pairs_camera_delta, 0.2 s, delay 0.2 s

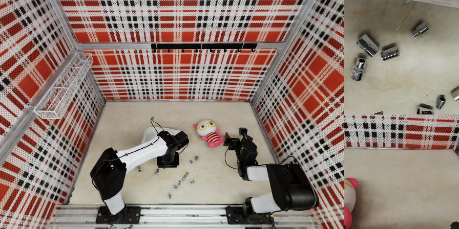R 360 115 906, 7 -61 79, 100 2 -7, 87. L -22 263 815, -4 64 77, 100 0 5, 31. Camera 886, 0 -64 -77

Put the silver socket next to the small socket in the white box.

R: position x=+0 y=+0 z=+0 | L: position x=+6 y=+100 z=-49 rotation rx=-7.2 ry=-7.4 rz=-13.1 grip=-1
